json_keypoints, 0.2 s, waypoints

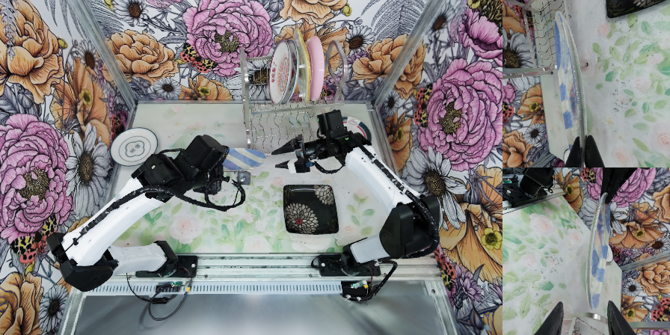R 267 -57 269, -5 94 -34, 63 29 72, 40. L 209 113 300, 53 -31 -79, -81 10 -58, 5. Camera -153 30 951, 50 -1 -87, -1 -100 1
{"right": {"points": [272.5, -169.2, 310.0, 247.9, -65.3, 247.6, 285.3, -47.8, 290.5]}, "left": {"points": [145.4, 149.6, 395.3, 198.7, 113.9, 293.1, 219.1, 111.4, 307.6]}}

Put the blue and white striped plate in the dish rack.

{"right": {"points": [271.7, -147.6, 306.6, 249.7, -43.7, 243.1, 287.2, -26.4, 287.0]}, "left": {"points": [145.4, 149.6, 395.3, 200.8, 113.6, 294.6, 217.0, 111.7, 306.1]}}
